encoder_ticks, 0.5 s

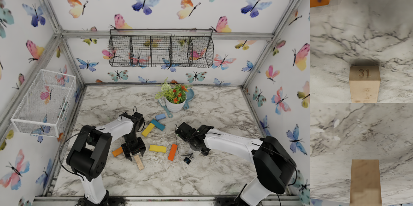R joints 44 98 61 -53 36 -92, 270 -174 85, 41 -41 -82, 71 71 0, 24. L joints -24 103 63 -60 14 -50, 217 162 47, -27 -13 -95, 44 -90 0, 51. Camera -101 85 885, 62 -2 -79, -1 -100 2
2547,3161,2736,1448,2452,1006,24,1775,3224,2760,1361,2204,1480,51

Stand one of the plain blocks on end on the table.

2567,3185,2702,1508,2451,1034,0,1753,3251,2705,1457,2209,1452,50
